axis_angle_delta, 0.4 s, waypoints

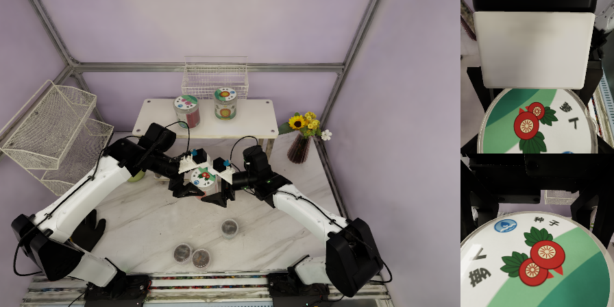R 243 2 267, 2 97 -26, 100 -1 3, 91. L 240 16 297, -1 -76 -65, -100 0 1, 82. Camera -133 -60 885, 64 -2 -77, -2 -100 1

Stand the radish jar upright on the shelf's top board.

right position: 0.0 0.3 -0.6; rotation: -0.18 0.98 0.10 2.5; gripper: 9.3
left position: 0.1 0.0 0.0; rotation: 0.09 -0.92 0.38 0.2; gripper: 7.8
